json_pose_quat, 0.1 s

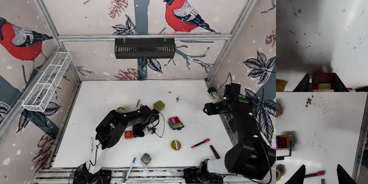R 312 -375 189, 41 7 -91, 17 -99 0, 53. L 244 77 20, -1 38 -93, -100 -2 0, 40. Camera -119 49 883, 64 0 -77, -1 -100 -1
{"right": {"position": [0.312, -0.375, 0.189], "rotation": [0.020, -0.974, -0.082, -0.210], "gripper": 0.053}, "left": {"position": [0.244, 0.077, 0.020], "rotation": [0.134, -0.700, 0.687, 0.139], "gripper": 0.040}}

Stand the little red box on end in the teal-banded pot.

{"right": {"gripper": 0.052}, "left": {"position": [0.244, 0.076, 0.023], "rotation": [0.131, -0.702, 0.687, 0.134]}}
